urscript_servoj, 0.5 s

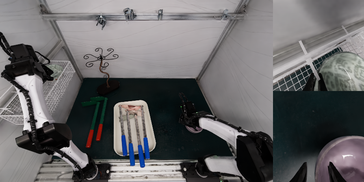R joints 13 80 39 -31 18 34, 278 -296 56, 36 -24 -90, -42 -90 7, 38. L joints 27 103 128 -67 -14 -30, 381 552 389, 52 55 -65, 83 -52 22, 9. Camera -58 61 794, 64 -1 -77, -2 -100 0
servoj([0.2343, 1.3943, 0.6795, -0.5378, 0.3180, 0.6007]) # right
rq_move(153) # right
servoj([0.4797, 1.8008, 2.2293, -1.1750, -0.2481, -0.5201]) # left
rq_move(230) # left

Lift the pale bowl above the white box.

rq_move(152) # right
servoj([0.4817, 1.8105, 2.2038, -1.2081, -0.2216, -0.5203]) # left
rq_move(255) # left
